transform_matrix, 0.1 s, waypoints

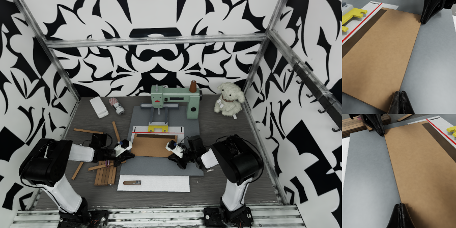R 273 -67 27, 24 80 -55, 94 -34 -8, 0. L 289 136 27, 20 -82 -54, -97 -25 3, 0. Camera -132 -77 875, 64 0 -77, -2 -100 -2
right matrix: 0.250 0.938 0.240 0.273 0.500 -0.337 0.798 -0.067 0.829 -0.079 -0.553 0.027; gripper: 0.000
left matrix: 0.158 -0.967 0.200 0.289 -0.519 -0.254 -0.816 0.136 0.840 0.026 -0.542 0.027; gripper: 0.000

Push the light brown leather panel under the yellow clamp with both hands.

right matrix: 0.237 0.913 0.333 0.309 0.524 -0.408 0.747 -0.080 0.818 -0.003 -0.576 0.024
left matrix: 0.174 -0.956 0.236 0.320 -0.544 -0.293 -0.787 0.135 0.821 0.008 -0.571 0.024; gripper: 0.001
